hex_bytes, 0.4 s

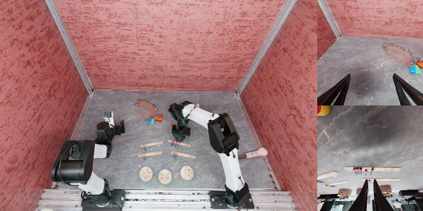R 132 840 421, -5 96 -27, 98 -1 -21, 12. L -249 783 513, 3 37 93, 100 -7 0, 92. Camera 882, 1 77 63, 100 -1 0

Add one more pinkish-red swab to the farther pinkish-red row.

6E47987C97248F2477DB0800800800800800800000
